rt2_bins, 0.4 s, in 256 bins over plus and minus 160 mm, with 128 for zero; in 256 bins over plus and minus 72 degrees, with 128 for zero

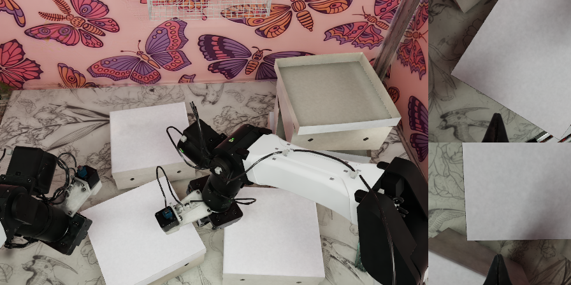R 234 14 110, -5 27 -96, 87 49 9, 0. L 200 248 119, 25 -24 -94, -47 -88 10, 0. Camera -117 1 803, 62 -1 -78, 0 -100 1

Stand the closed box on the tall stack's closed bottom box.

0 180 143 93 125 173 94 255 119 134 91 90 136 175 255
